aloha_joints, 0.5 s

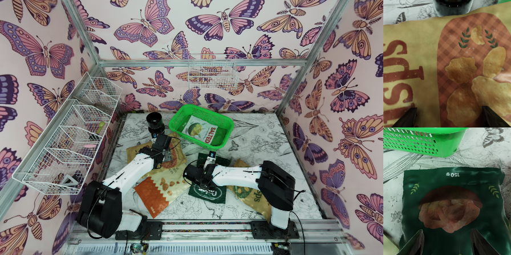R joints 64 109 70 -42 44 77, 266 -25 69, 66 -19 -72, -28 -96 0, 55. L joints -22 80 52 -34 -20 -30, 324 237 115, 52 15 -84, 25 -97 -2, 66. Camera -118 67 883, 64 0 -77, 0 -100 0
[-0.377, 1.400, 0.911, -0.602, -0.345, -0.529, 0.70, 1.124, 1.909, 1.226, -0.730, 0.773, 1.342, 0.58]

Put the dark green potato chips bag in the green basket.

[-0.393, 1.440, 1.133, -0.753, -0.295, -0.435, 0.68, 1.127, 1.870, 1.113, -0.669, 0.770, 1.349, 0.58]
